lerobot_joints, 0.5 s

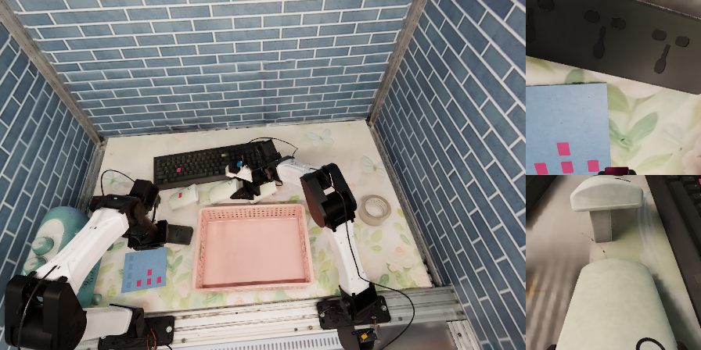R joints 23 132 92 -17 -53 -51, 422 21 46, -2 86 -50, 100 2 -1, 65. L joints -14 79 56 -65 3 -17, 218 244 92, 2 -4 -100, 6 -100 5, 11. Camera -119 -46 904, 57 -4 -82, -9 -100 -1
{"right_j1.pos": 22.9, "right_j2.pos": 132.3, "right_j3.pos": 91.8, "right_j4.pos": -16.5, "right_j5.pos": -53.4, "right_j6.pos": -51.2, "right_grip.pos": 71, "left_j1.pos": -14.0, "left_j2.pos": 78.9, "left_j3.pos": 56.1, "left_j4.pos": -65.1, "left_j5.pos": 2.5, "left_j6.pos": -17.2, "left_grip.pos": 12}

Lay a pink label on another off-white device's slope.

{"right_j1.pos": 22.9, "right_j2.pos": 132.3, "right_j3.pos": 91.7, "right_j4.pos": -16.3, "right_j5.pos": -53.4, "right_j6.pos": -51.2, "right_grip.pos": 60, "left_j1.pos": -14.9, "left_j2.pos": 90.5, "left_j3.pos": 73.6, "left_j4.pos": -69.5, "left_j5.pos": 10.6, "left_j6.pos": -14.6, "left_grip.pos": 9}
